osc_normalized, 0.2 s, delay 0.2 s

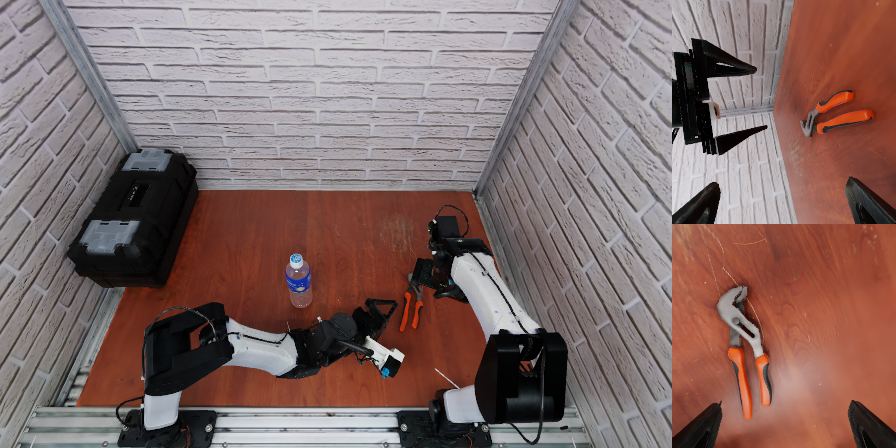R 290 -322 126, 23 -16 -96, -40 -92 5, 91. L 214 -182 122, 54 -79 -28, -18 21 -96, 91. Camera -131 -51 893, 63 -1 -78, 0 -100 2

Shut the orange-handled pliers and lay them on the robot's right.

[0.001, -0.003, 0.005, 0.002, 0.000, 0.004, -1.00, 0.000, 0.000, 0.000, 0.000, 0.000, 0.000, -1.00]
